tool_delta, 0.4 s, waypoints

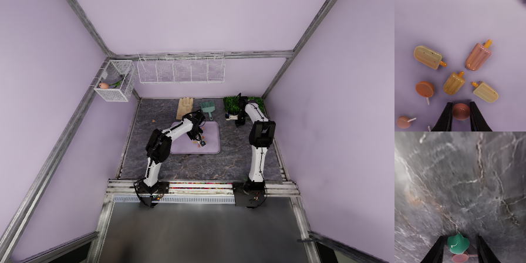R 308 837 473, 0 100 -2, 24 2 97, 42. L -27 824 348, 11 99 -2, -83 8 -55, 20. Camera 850, -2 90 44, 100 3 0

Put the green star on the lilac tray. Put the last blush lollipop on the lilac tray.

R502492520506499500501 L500505525495502499488
